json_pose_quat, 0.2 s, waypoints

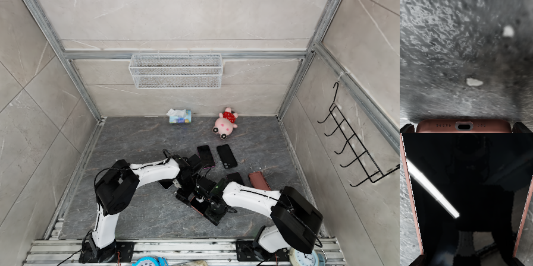R 136 -134 26, -1 1 -100, 79 -62 -1, 63. L 212 -37 18, -25 -29 -92, 79 -61 -2, 82. Camera -117 -57 888, 64 -1 -77, -1 -100 0
{"right": {"position": [0.136, -0.134, 0.026], "rotation": [0.005, -0.899, -0.438, 0.003], "gripper": 0.063}, "left": {"position": [0.212, -0.037, 0.018], "rotation": [0.077, 0.879, 0.435, -0.178], "gripper": 0.082}}

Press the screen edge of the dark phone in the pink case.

{"right": {"position": [0.131, -0.147, -0.006], "rotation": [-0.019, -0.900, -0.435, 0.021], "gripper": 0.062}, "left": {"rotation": [0.077, 0.879, 0.435, -0.179], "gripper": 0.081}}
